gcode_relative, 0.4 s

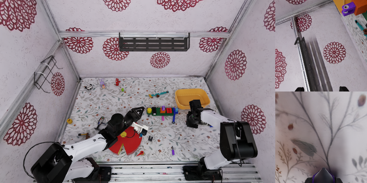R 305 -304 23, 28 -7 -96, -93 23 -29, 24. L 282 37 220, 71 -70 -9, 18 30 -94, 40. Camera -129 61 885, 64 -1 -77, -1 -100 0

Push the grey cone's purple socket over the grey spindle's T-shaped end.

T1 G91 G1 X-6.7 Y1.4 Z-2.3 A-3.3 B-11.8 C0.1 S17.2
T2 G91 G1 X0.0 Y0.0 Z0.0 A0.0 B0.0 C0.0 S39.5
